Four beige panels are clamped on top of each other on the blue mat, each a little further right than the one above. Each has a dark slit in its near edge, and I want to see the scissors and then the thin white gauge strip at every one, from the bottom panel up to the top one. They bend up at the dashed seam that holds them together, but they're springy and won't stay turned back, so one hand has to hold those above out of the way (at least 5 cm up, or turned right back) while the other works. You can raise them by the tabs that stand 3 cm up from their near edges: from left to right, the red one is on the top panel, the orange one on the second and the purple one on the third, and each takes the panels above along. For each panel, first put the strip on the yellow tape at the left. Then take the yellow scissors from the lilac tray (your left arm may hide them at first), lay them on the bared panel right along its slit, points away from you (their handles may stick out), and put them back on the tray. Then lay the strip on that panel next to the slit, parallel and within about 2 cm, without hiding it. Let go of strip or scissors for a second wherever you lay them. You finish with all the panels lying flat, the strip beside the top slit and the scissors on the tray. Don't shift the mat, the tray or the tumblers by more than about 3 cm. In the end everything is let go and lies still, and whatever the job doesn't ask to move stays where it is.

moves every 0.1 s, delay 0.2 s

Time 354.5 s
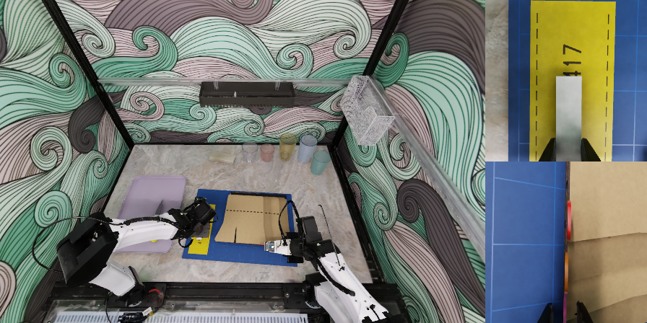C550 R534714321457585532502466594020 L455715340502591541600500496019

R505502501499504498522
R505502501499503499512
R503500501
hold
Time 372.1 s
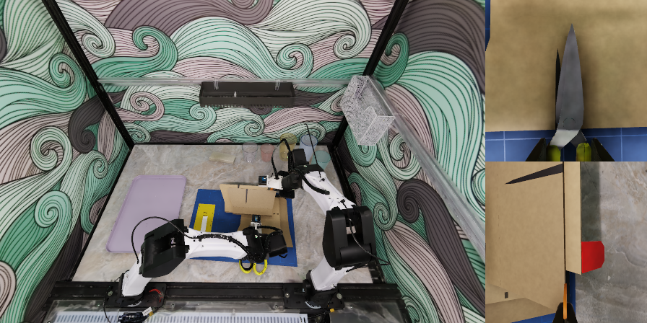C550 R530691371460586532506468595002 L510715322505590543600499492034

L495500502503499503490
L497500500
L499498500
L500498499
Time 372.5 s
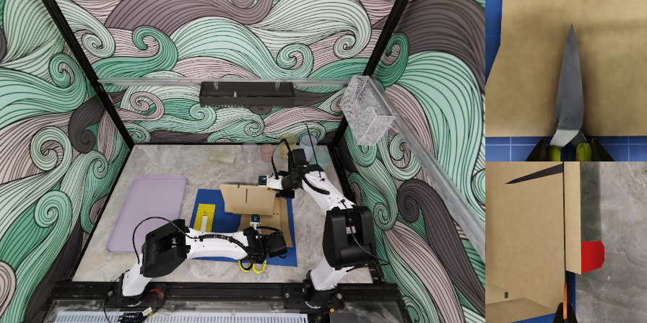C550 R530691371460586532506468595002 L509716324502589546600501494034

L501498500
L502498500
L502498500
L502498500
L502498500
L502498500
L502498500
L502498500
L502498500
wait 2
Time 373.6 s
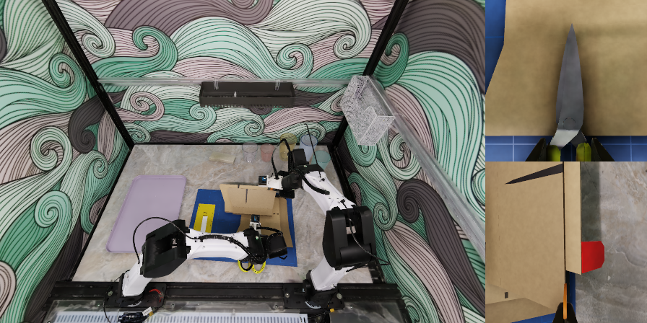C550 R530691371460586532506468595002 L509715324501588547600502494034

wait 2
L500503500
L500506499
L500506499499500500522
L500506500499500500522
L499506499499500500517
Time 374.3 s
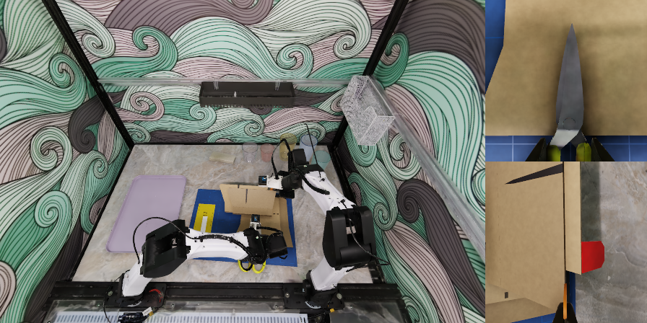C550 R530691371460586532506468595002 L509715324501588547600502494038

L499506499
L499506499
L499506499
L499498499
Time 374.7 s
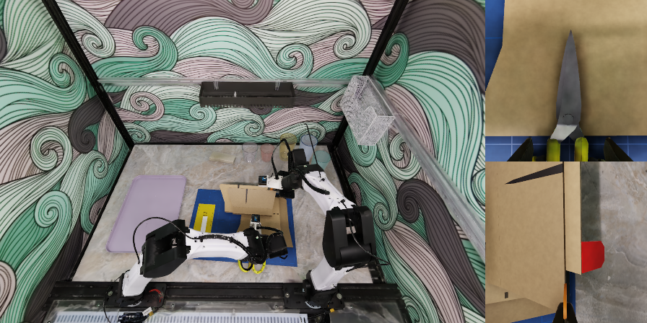C550 R530691371460586532506468595002 L509715324502588547600501494055

L498489499
L498483499
L499477500499499501500
L499480500
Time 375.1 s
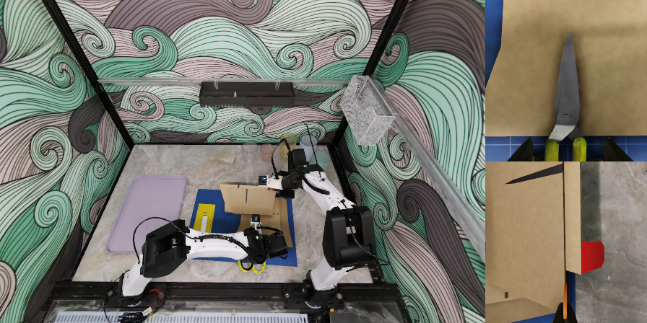C550 R530691371460586532506468595002 L509714324501588547600502494055

L498485499
L496497499
L496504499
L497507499
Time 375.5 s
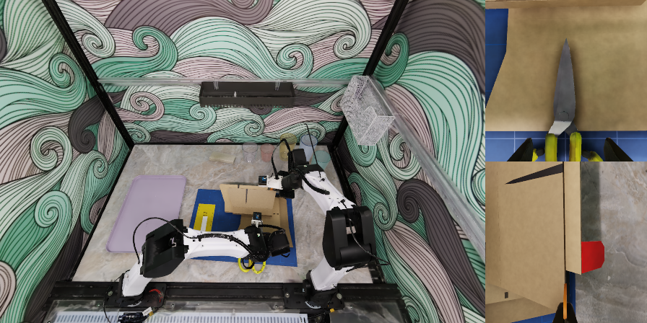C550 R530691371460586532506468595002 L510711324501588547600502494055

L497510499
L498511499
L498511499
L497513499
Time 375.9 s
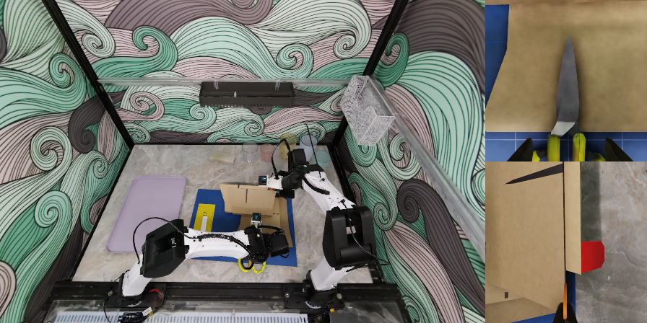C550 R530691371460586532506468595002 L510713324501588547600502494055

L497512499
L497513499
L497514499
L496513499
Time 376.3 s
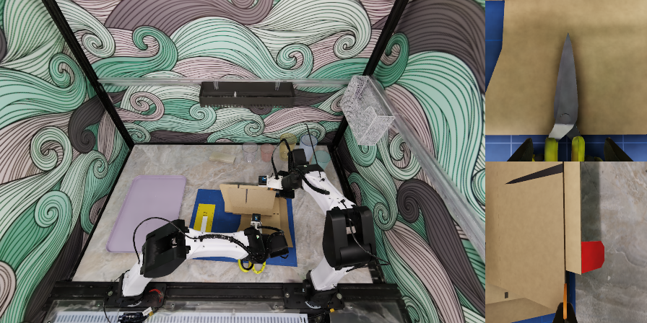C550 R530691371460586532506468595002 L510714324502588547600501494055

L496510499
L496508499
L496507499
L496507499
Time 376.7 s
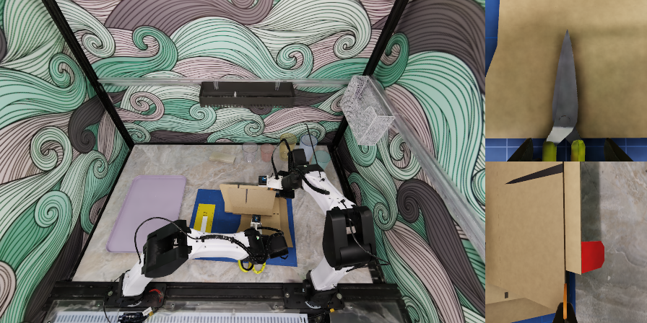C550 R530691371460586532506468595002 L510716324502588547600501494055

L496507499
L496506499
L497505499
L499502499
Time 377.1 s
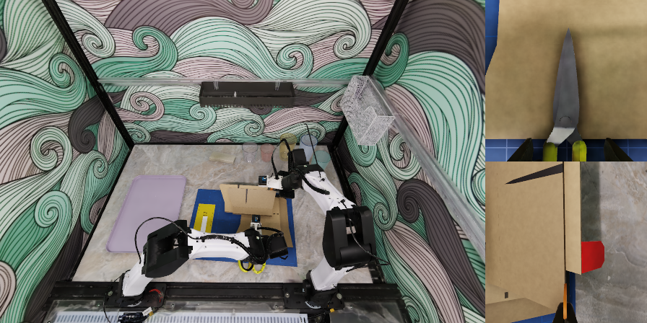C550 R530691371460586532506468595002 L509717324502588547600502494055

hold
hold
hold
hold
